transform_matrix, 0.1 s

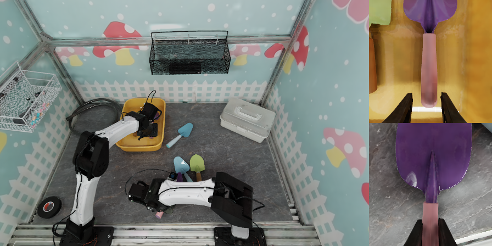R 122 -5 49, 24 -4 -97, -36 -93 -5, 20. L 480 103 42, 38 -1 -92, 1 -100 1, 37. Camera -118 -86 887, 62 0 -78, 1 -100 0
right matrix: 0.899 -0.364 0.241 0.122 -0.365 -0.930 -0.044 -0.005 0.240 -0.049 -0.969 0.049; gripper: 0.020
left matrix: 0.924 0.014 0.382 0.480 0.019 -1.000 -0.008 0.103 0.382 0.015 -0.924 0.042; gripper: 0.037

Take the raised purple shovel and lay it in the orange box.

right matrix: 0.896 -0.352 0.269 0.149 -0.403 -0.900 0.166 -0.002 0.183 -0.258 -0.949 0.078; gripper: 0.000
left matrix: 0.932 0.040 0.361 0.447 0.128 -0.967 -0.222 0.092 0.340 0.253 -0.906 0.087; gripper: 0.057
